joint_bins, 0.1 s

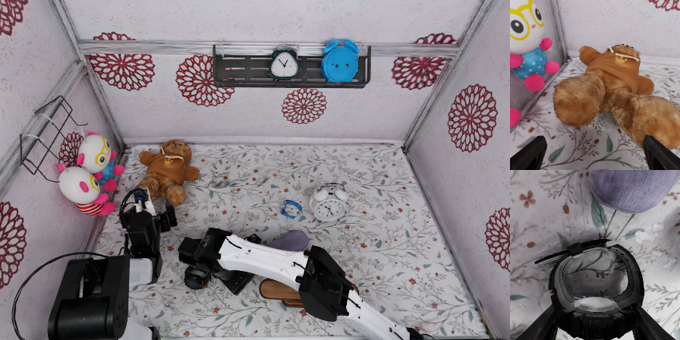R joints 67 145 131 -83 13 114, 212 104 32, 18 -21 -96, -71 -70 1, 66. L joints 5 89 22 50 -9 -2, 393 362 112, 93 22 -28, 23 -97 -1, 89. Camera -113 64 882, 64 -2 -76, -1 -100 1

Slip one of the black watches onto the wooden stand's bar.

128 128 128 128 128 128 159 128 128 128 128 128 128 255
